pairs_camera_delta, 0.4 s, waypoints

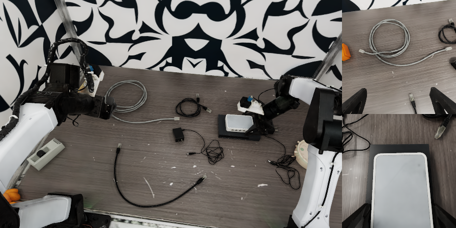R 297 38 860, -59 47 65, 11 -76 64, 90. L -231 -34 722, 21 -5 98, 95 23 -19, 90. Camera 723, 0 -64 -77

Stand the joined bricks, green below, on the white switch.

R: position x=+26 y=-28 z=-42 rotation rx=+0.2 ry=+1.3 rz=-0.7 grip=+1 | L: position x=-35 y=-25 z=+32 rotation rx=-6.5 ry=-1.4 rz=+14.4 grip=+1
